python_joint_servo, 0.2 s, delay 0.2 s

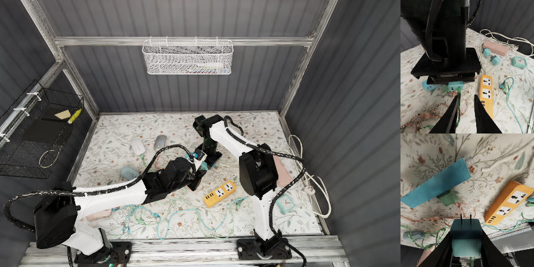R joints 29 118 102 -77 -9 71, 319 -95 112, -14 11 -98, -66 -75 1, 41. L joints -59 90 56 1 -10 -8, 259 -73 173, 57 -63 -53, -73 -69 3, 28. Camera -124 -63 885, 63 -1 -78, -2 -100 0
right.servo_j([0.508, 2.055, 1.784, -1.350, -0.153, 1.234])
right.gripper.move(0.041)
left.servo_j([-1.027, 1.563, 0.976, 0.023, -0.170, -0.147])
left.gripper.move(0.028)

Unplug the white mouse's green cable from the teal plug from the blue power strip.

right.gripper.move(0.000)
left.servo_j([-1.017, 1.592, 0.955, 0.094, -0.233, -0.155])
left.gripper.move(0.027)
